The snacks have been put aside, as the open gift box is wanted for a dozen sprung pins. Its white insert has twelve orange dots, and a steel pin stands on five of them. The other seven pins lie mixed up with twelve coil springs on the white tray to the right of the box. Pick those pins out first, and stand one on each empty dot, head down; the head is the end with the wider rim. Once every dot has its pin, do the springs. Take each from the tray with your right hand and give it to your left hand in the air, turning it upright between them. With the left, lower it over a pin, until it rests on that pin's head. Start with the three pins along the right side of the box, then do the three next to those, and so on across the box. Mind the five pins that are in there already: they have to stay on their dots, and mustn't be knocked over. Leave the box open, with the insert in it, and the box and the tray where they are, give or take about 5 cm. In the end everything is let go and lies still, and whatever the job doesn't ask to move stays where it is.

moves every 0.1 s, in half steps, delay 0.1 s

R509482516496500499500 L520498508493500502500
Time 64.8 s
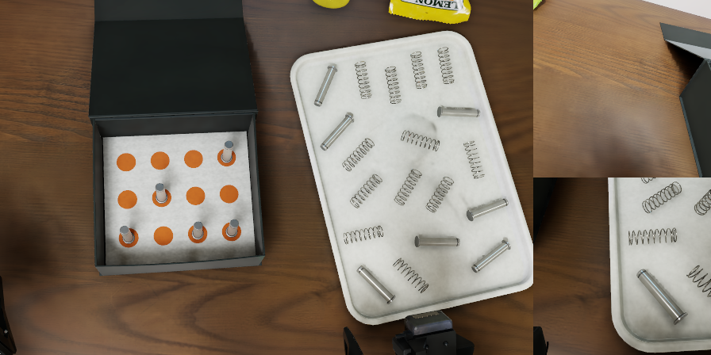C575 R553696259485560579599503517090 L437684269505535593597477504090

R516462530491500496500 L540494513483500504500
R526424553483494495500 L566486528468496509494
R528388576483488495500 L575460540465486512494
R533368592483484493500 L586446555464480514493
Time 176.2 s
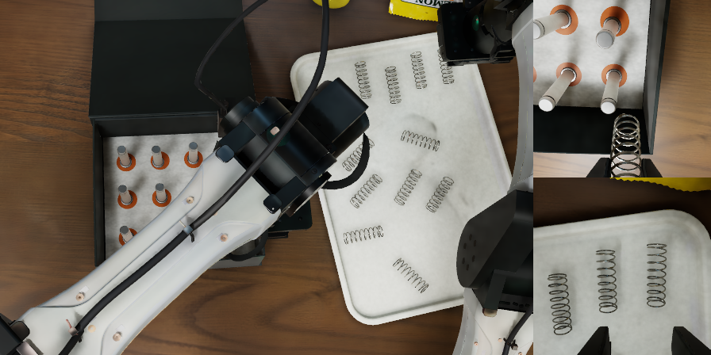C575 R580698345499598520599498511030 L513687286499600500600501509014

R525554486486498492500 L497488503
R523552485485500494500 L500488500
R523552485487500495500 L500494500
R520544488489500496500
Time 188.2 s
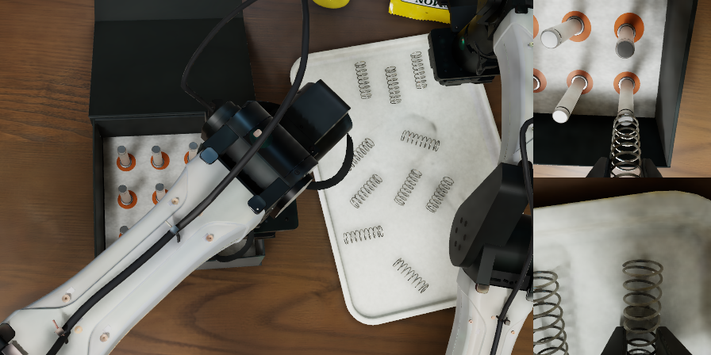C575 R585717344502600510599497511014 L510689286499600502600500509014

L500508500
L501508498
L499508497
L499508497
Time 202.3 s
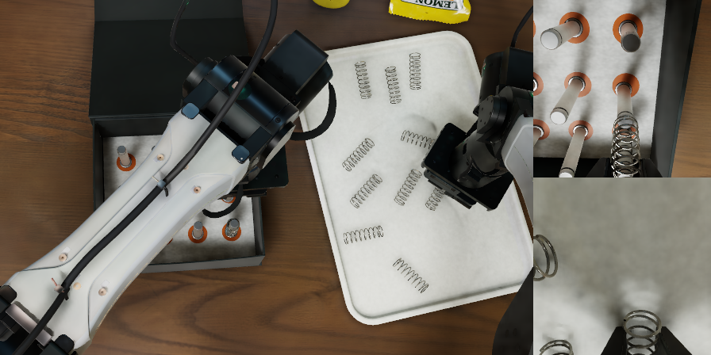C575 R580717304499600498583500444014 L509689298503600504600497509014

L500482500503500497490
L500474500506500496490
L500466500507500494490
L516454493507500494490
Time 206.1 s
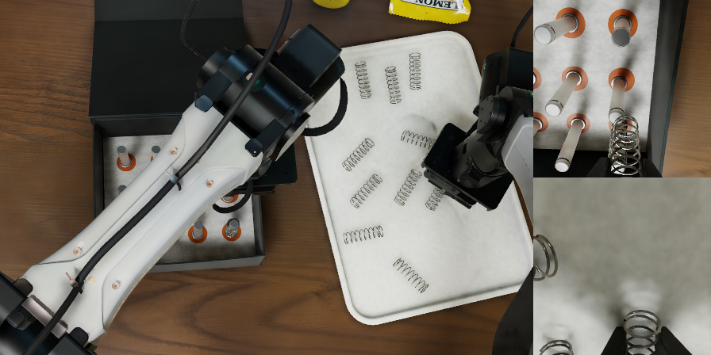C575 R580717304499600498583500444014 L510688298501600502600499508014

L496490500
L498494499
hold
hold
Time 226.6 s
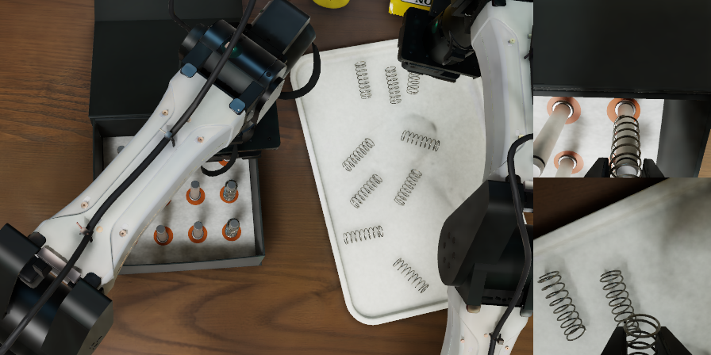C575 R567704339490599509597512478014 L508699311503600505600496509026

R432454439484546541490 L500534500493500506500
R429450440482546540490 L500520500497500503500
R429448440480546540490 L500498500
R426450441478546539490 L502472501505500498500
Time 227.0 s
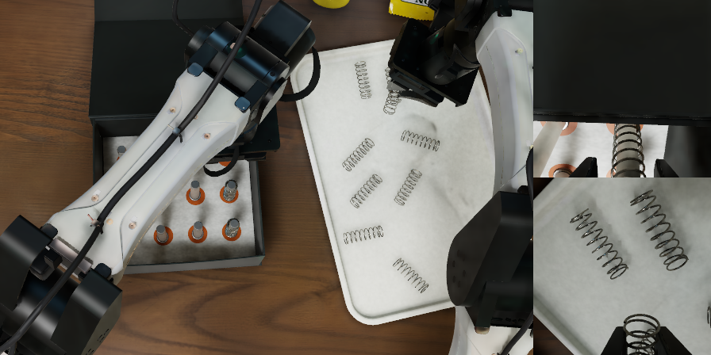C575 R559701330474597503586525454014 L508703311501600502600498509026

R425452439476546540490 L502456501508500497500
R426452437472544538490 L501442503511500494500
R426450437470544538490 L503426503514500492500
R426452437468542537490 L504408500516500487500
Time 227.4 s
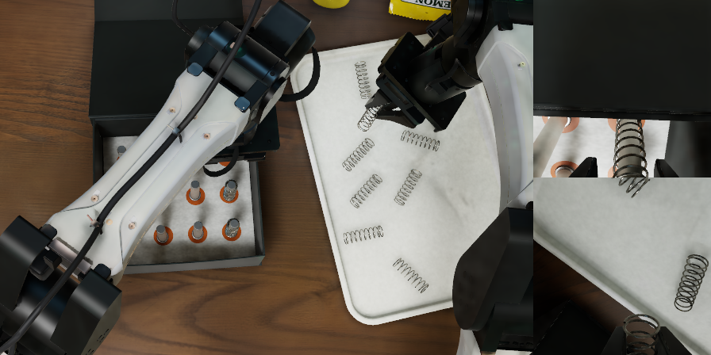C575 R550697321459591498568529433014 L508701310502600502600498509026

R426452437466542536490 L506398496517498483500
R426452437465540536490 L507392481514496471505
R429450436463540535490 L506400462506494462505
R429450436461538534490 L507408449499492452507
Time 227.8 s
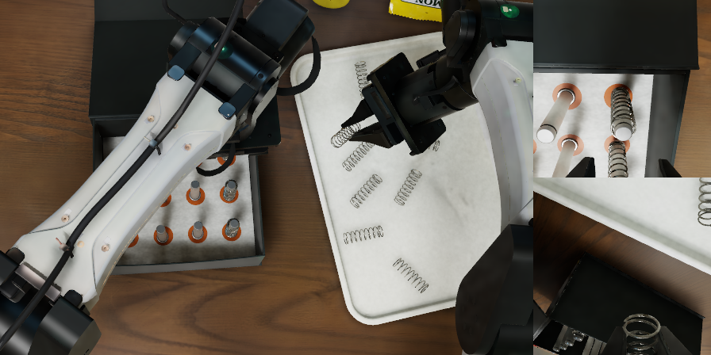C575 R543693314446584493551526418014 L508690310509599509599490509029

R429450434459538533490 L508412441494490448505
R430452436459534533490 L509416439493492448506
R433454440460532532490 L511418438492492450500
R438458446463528529490 L513424440491494458500
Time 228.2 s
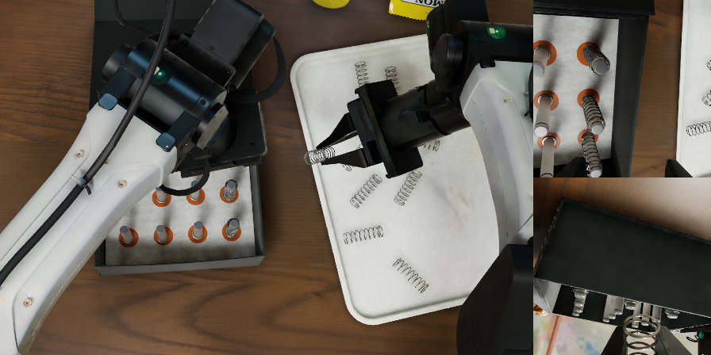C575 R533689304432572487531512406014 L509678302535593510592464514038

R440460451467524524490 L513430445492496467500
R443466460476518518490 L517454457494498478500
R445472470483514515490 L520476465497498486500
R454478475489510511490 L521494474497498492500
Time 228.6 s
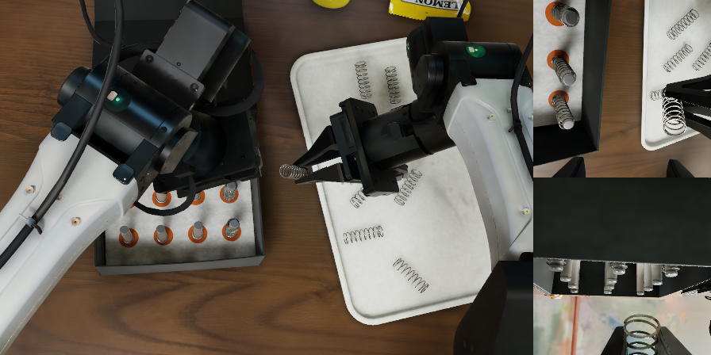C575 R525687298425565484522501402014 L510672297545589509587454517038

R461482478493506508490 L519502479498498495500
R471484480495504507490 L522504483
R475484482495504507490 L519510484
R483484483496502505490 L519514484
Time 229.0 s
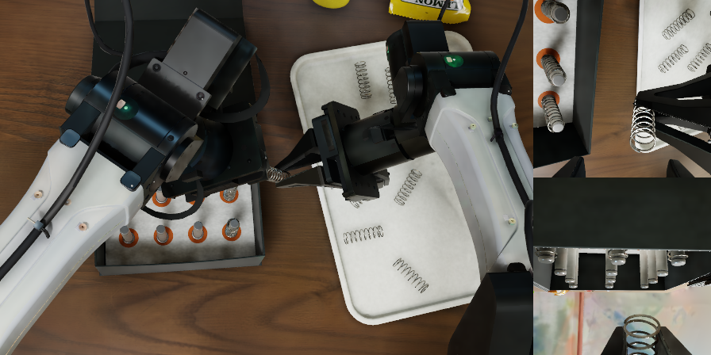C575 R521687297424563484520499402014 L512674297546588509586453518038

R487482484498502506490 L518516486
R489482485 L518518486
R491484486 L517522485
R491484486 L514524486
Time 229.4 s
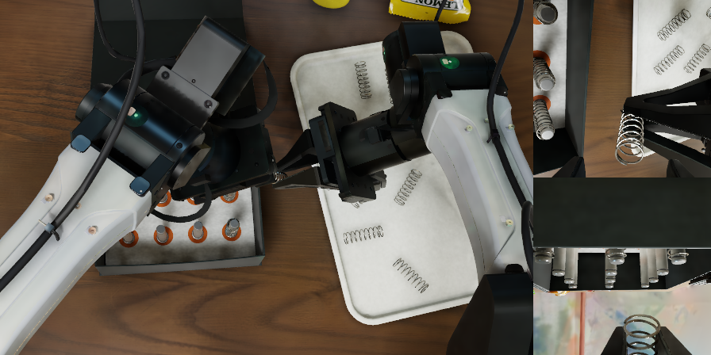C575 R521687297424563484519498402014 L515675297548587510586451517038

R491484486 L512524485
R491486490 L509520488
R494490493 L507518488
R497496497 L507518488
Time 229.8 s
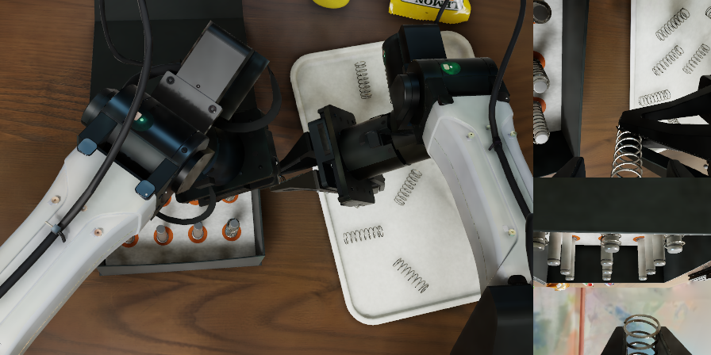C575 R519685296423562485519499402014 L515676297548587510586451517038

L507516488
L507516488
L504514489
L502508494
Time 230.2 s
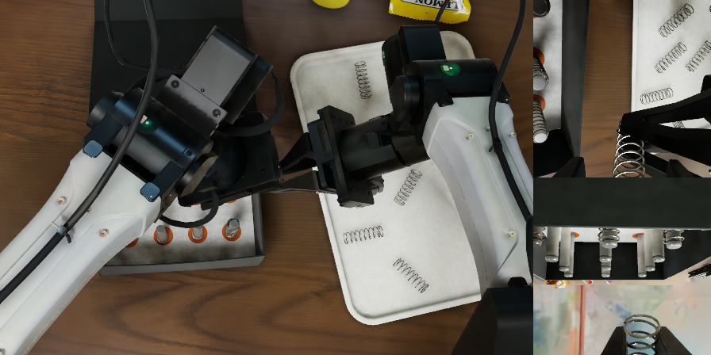C575 R519684296423561485519499402014 L516678296547588509586452518038

hold
hold
hold
L500500500500500500462
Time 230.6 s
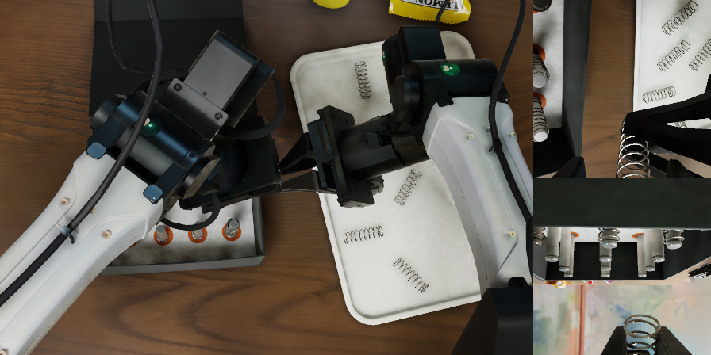C575 R519684296423561485519499402014 L516678295547588508586452518038

L500500500500500500462
L498500499500500500486
L498500499500500500487
L498500499500500500487
hold
R502500501500500500517
R502500501500500500517
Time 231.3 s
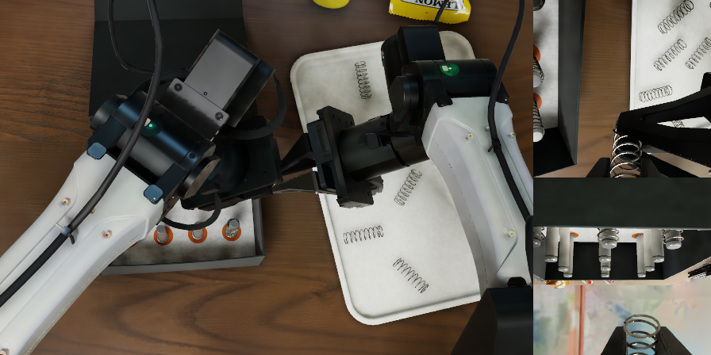C575 R519685296423561484519499402017 L517678295548587508586451518014

R522486504500500500513
R539472509 L499496502
R577480532501506481500 L488498493500504517490
R612500554503510460500 L475502482499506536490
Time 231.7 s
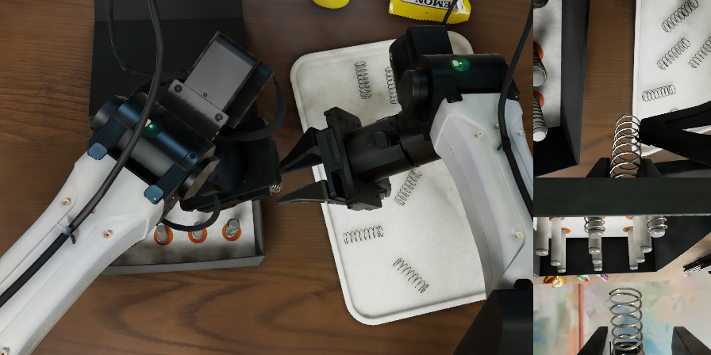C575 R523679296423562484517496402030 L515680294545589506587455519014

R636542564497518437500 L462500477501514563490
R649578565488524422500 L454496480505520579490
R655596560482534414500 L452506492511518565490
R661596561484540410500 L450516506516514543490
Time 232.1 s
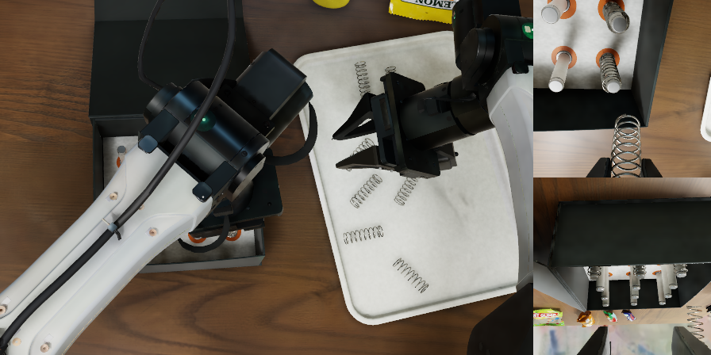C575 R543683306444583493505494400030 L508681285510599496599491513014

R665592560489544408500 L454518512512508524490
R668586559491546408500 L458520507508504514490
R645588546492542422500 L474506507506504507490
R624590535493536435500 L486488509508502501490
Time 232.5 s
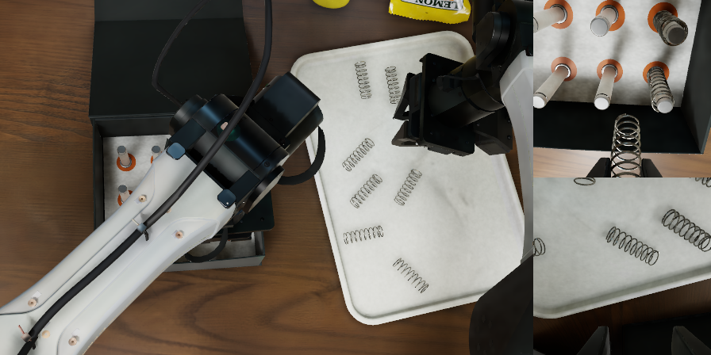C575 R563693317480598501483498401030 L503688284498600497600503509014

R585582514491526456500 L491476512510502497490
R557578492485516473500 L492476510508500497490
R538562485485510483500 L492476510508500497490
R530548488487508489500 L494476510508500497490
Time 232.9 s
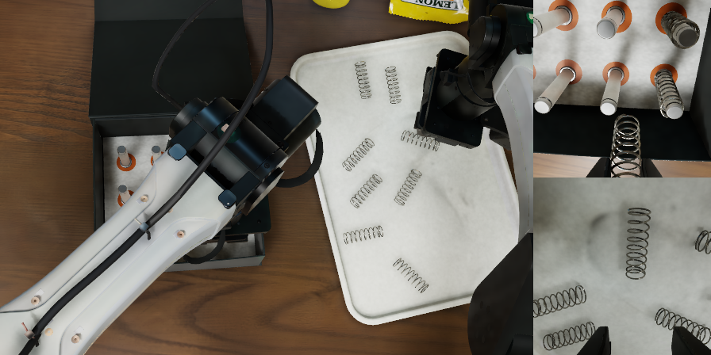C575 R570700320495600504475502403030 L503688285497600498600503509014

R526538489488506491500 L494478509506500496490
R524536488488506491500 L495486507
R523536490488504491500 L498492506
R523536490488504493500
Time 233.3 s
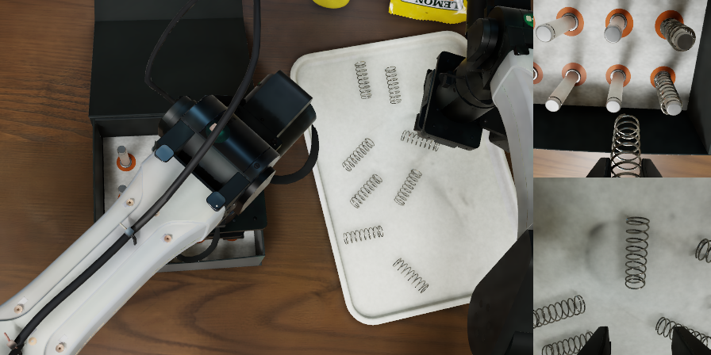C575 R571701319497600503474502404030 L502685286499600501600501509014

R519532490490504494500
R513518494495502496500
R505504498
hold
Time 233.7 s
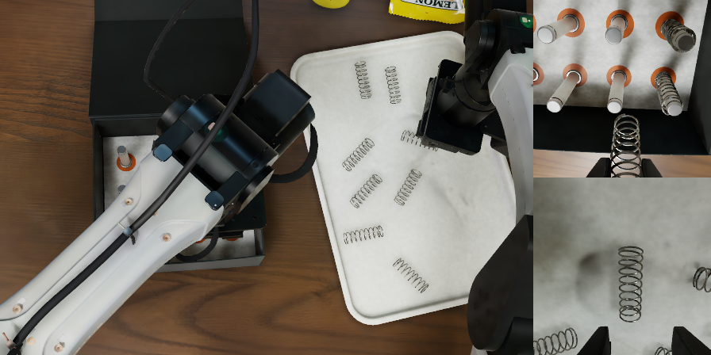C575 R574705318500600499472499404030 L502685286499600501600501509014

hold
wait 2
R510518502500502500500 L501502503
R523536502 L499504502
R520554499 L497506501
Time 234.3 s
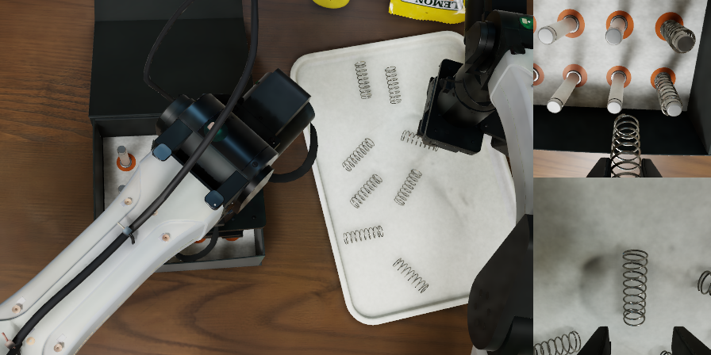C575 R575707319500600501471501404030 L502685286499600501600501509014

R511564494 L496508500
R500554494 L492512499
R498540495 L491514496
R497520497 L490514492
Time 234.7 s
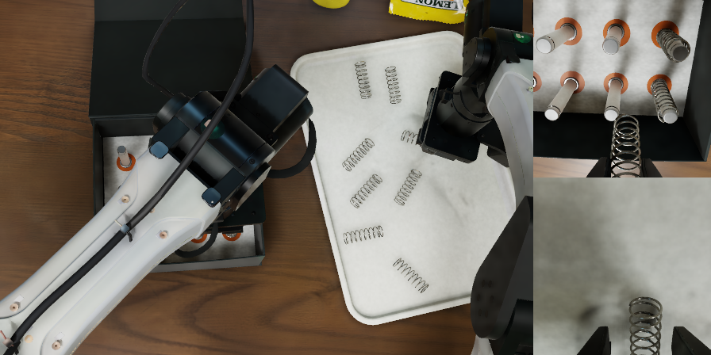C575 R577716319500600499470499405030 L502685287500600502600500509014

R497510497 L491510490
R498506499 L493508491
R498504499 L493508491
R498504499 L493508491
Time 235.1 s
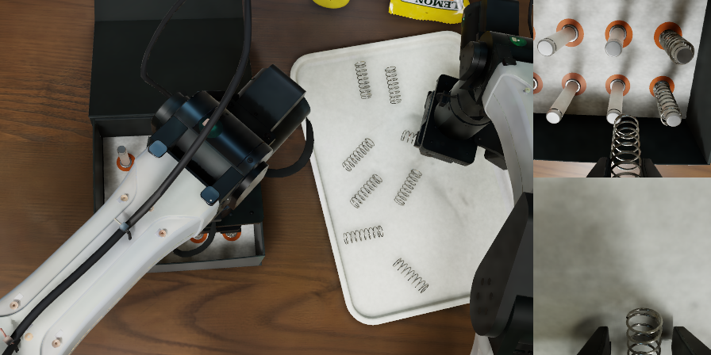C575 R577717318500600499470499405030 L501686287500600502600500509014

R498504499 L495506491
R498504499 L498504495
R498504499
hold
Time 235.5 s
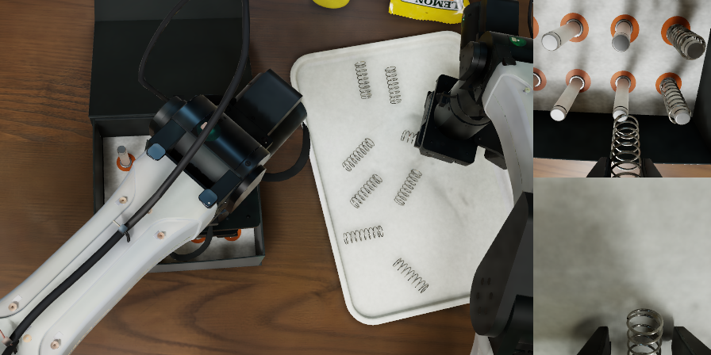C575 R577717318500600499471499404030 L500686286499600501600501509014

hold
hold
hold
R498500499499502502471 L498502499
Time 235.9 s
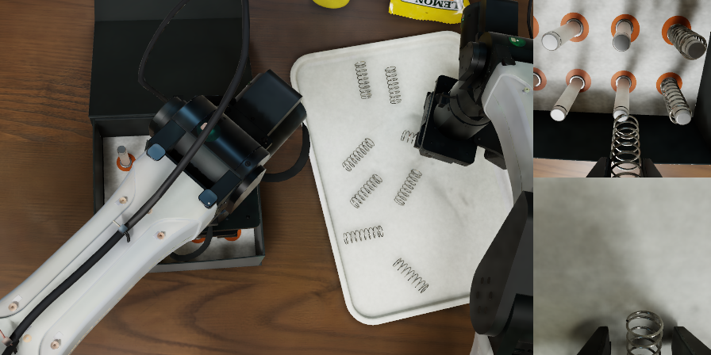C575 R577717318500600499471499404030 L500687286499600501600501509014

R498500499499502502471 L496504500
R498500499500500500488 L494506498
R497498501500500500488 L494506498
R498498499500500500488 L496506499
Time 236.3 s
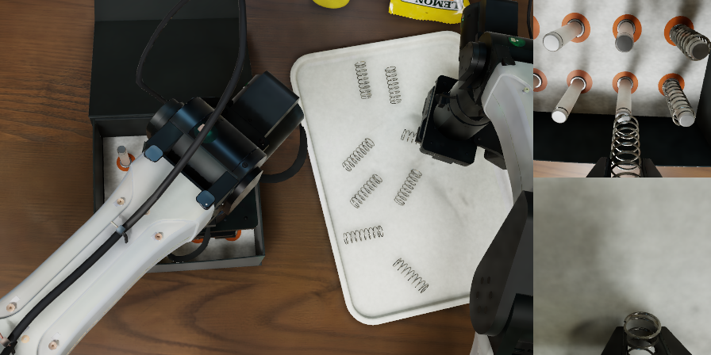C575 R577717318500600499471499404014 L500687286499600501600501509014

L498506499
hold
hold
hold
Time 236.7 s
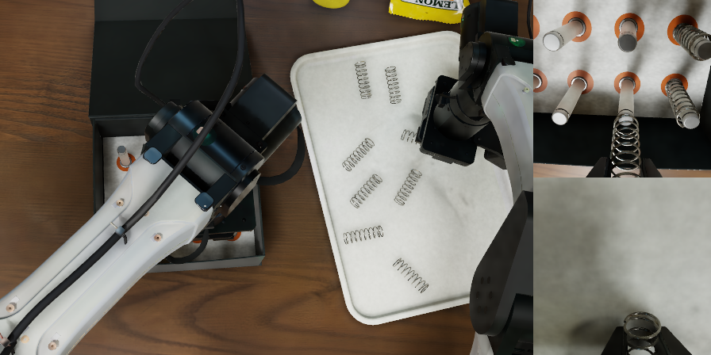C575 R577717318500600499471499404014 L500688286499600501600501509014

hold
L500502500
L500504500
L500508500
L500510500
L500510500
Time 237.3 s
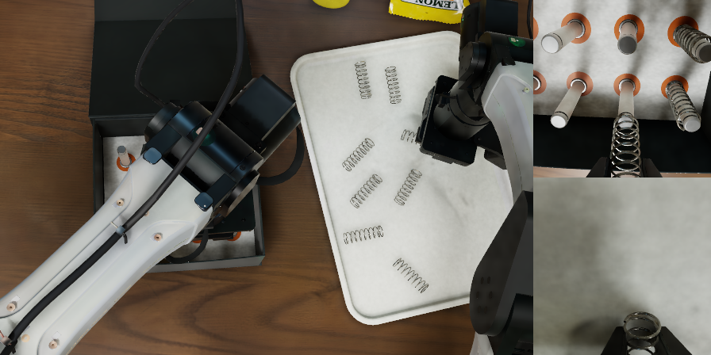C575 R577717318500600499471499404014 L500689286499600501600501509014

L500510500
L501508498
L501506498
hold
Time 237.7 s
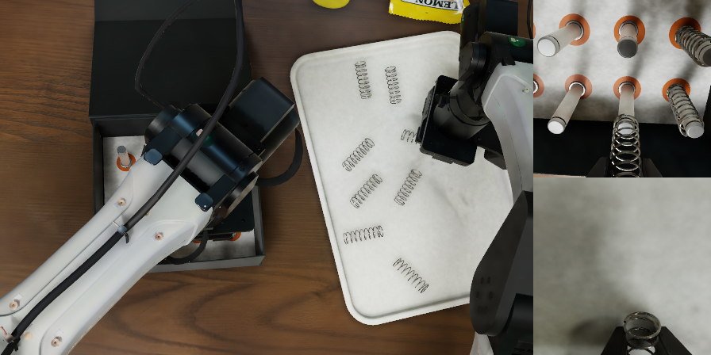C575 R577717318500600499471499404014 L499690286499600501600501509014

hold
hold
R501490503502502501490 L501516498
R502482507504500500490 L501532498
R498456506 L498544495
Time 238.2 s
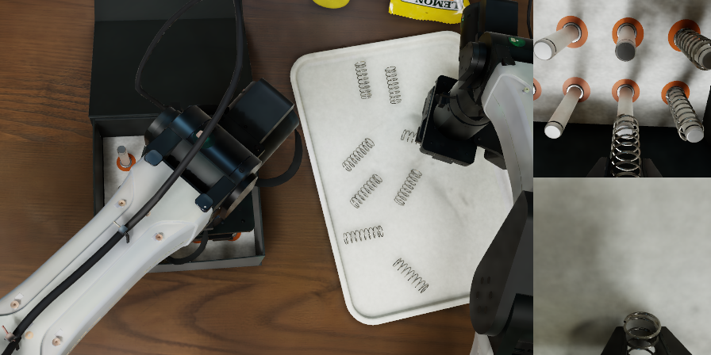C575 R577717318500600499471499404014 L500693286500600502600500509014

R497432503502500501490 L496546494
R461402491501490524490 L497544492
R427378495507480543490 L498542493
R384380485512470569490 L498534495
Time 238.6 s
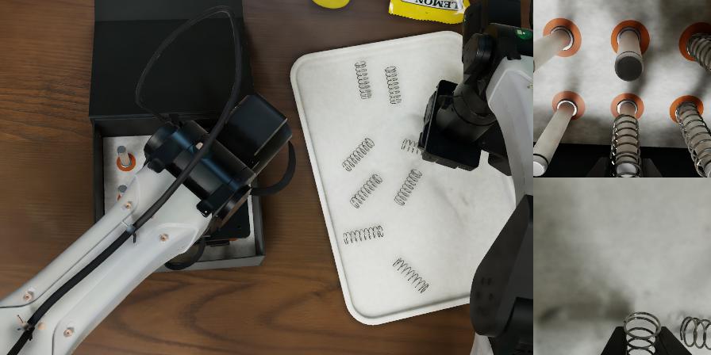C575 R573710312492599488474486404014 L499700286500600502600500509014

R357388481516466586490 L500528496
R337396471520462598490 L500518496
R326400462521462605490 L500514496
R321402453524464608490 L500512496497500503514
